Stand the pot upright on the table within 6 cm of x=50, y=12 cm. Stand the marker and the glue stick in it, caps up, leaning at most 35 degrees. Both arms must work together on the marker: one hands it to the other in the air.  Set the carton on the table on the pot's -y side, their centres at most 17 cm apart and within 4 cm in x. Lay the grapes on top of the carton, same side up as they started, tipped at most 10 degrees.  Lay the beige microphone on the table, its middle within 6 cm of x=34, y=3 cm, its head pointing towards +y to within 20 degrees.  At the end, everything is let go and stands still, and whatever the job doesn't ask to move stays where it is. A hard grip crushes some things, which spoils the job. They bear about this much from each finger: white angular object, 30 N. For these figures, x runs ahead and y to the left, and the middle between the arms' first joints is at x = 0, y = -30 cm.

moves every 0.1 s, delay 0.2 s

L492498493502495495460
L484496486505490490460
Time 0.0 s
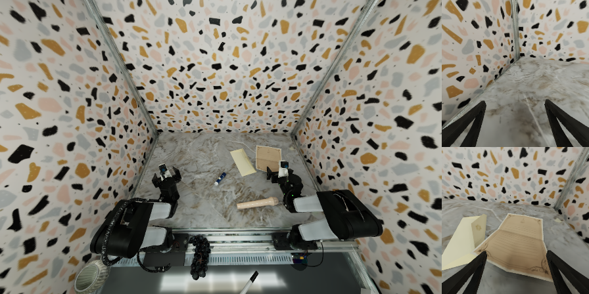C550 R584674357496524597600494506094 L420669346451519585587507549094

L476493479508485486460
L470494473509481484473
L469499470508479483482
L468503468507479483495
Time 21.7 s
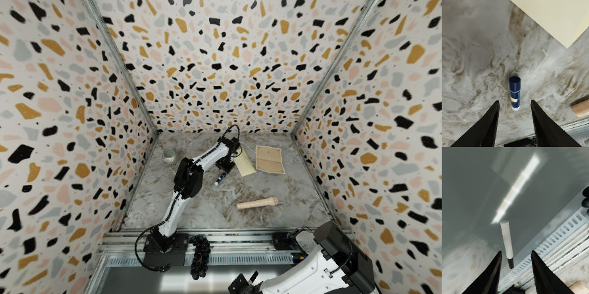C550 R519686224493600498439497579046 L507684353499600498578499438050

R512498493502497493500
R512498493502497493500
R512498494503497492500
R512499497503498493500
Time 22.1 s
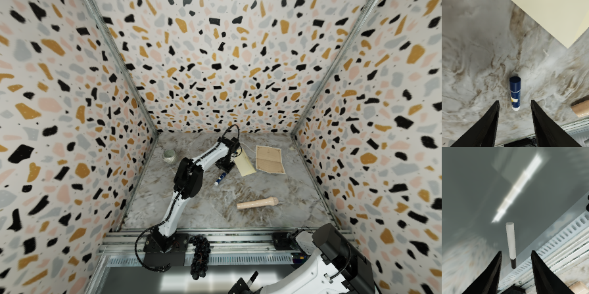C550 R520686221494600498437498578046 L507684353499600498578499438050

R513500500503498493500
R513500503503499494500
R512500503503499494500
R512500503503499494500
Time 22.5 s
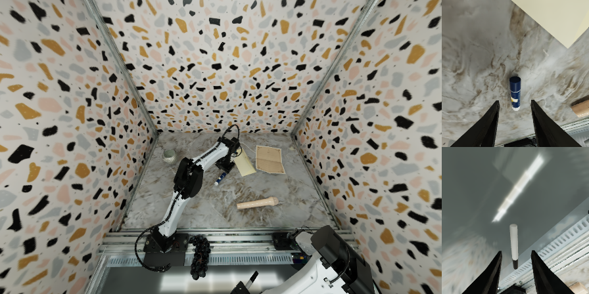C550 R520686220495600498436498577046 L507684353499600498578499438050

R512500503503499494500
R510499502502499495500
R507499502501500496500
R504499502
R502500501
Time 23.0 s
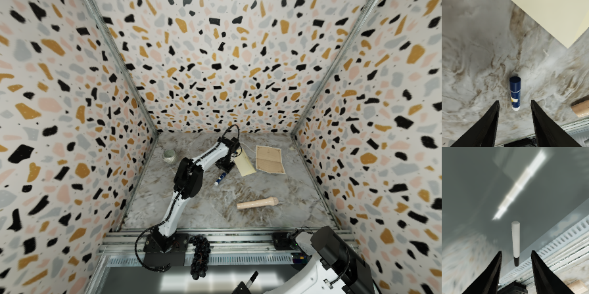C550 R521686220499600500435499576046 L507684353499600498578499438050

hold
hold
hold
hold
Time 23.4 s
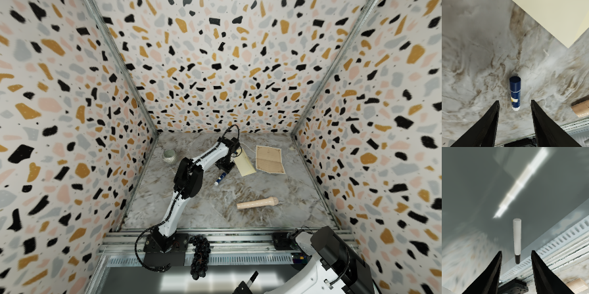C550 R523686220501600500435500576046 L506685353499600498578499438050

hold
R496510499499498502500 L501511502501500499500
R493521499499497503500 L502522504502500498500
R495532500499497502500 L503531504502500498500
R498541502 L505532506503500497500
R501538503501498500500 L506528507503500497500
R502531503501498500500 L504526505502500498500
